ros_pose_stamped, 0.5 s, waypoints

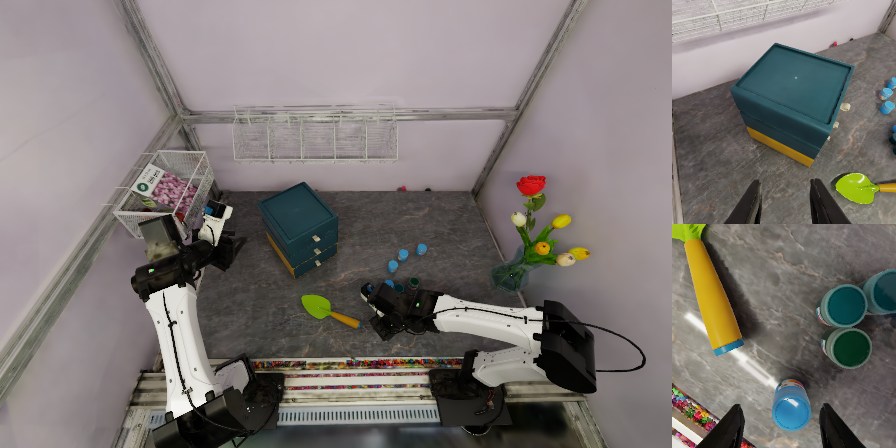R 156 -75 71, 25 22 -94, 64 -77 -1, 48. L 281 306 331, 75 -42 -50, -48 -88 1, 34. Camera -126 70 891, 62 -2 -78, -2 -100 1
right_pose: {position: {x: 0.1561, y: -0.0753, z: 0.0709}, orientation: {x: -0.927, y: -0.336, z: -0.157, w: 0.063}}
right_gripper: {position: 0.0479}
left_pose: {position: {x: 0.2809, y: 0.3056, z: 0.3310}, orientation: {x: 0.841, y: -0.214, z: 0.481, w: 0.127}}
left_gripper: {position: 0.0341}

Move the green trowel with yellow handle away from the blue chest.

right_pose: {position: {x: 0.1906, y: 0.0201, z: 0.0970}, orientation: {x: -0.869, y: -0.469, z: -0.143, w: 0.072}}
right_gripper: {position: 0.0476}
left_pose: {position: {x: 0.2809, y: 0.3056, z: 0.3305}, orientation: {x: 0.841, y: -0.214, z: 0.481, w: 0.128}}
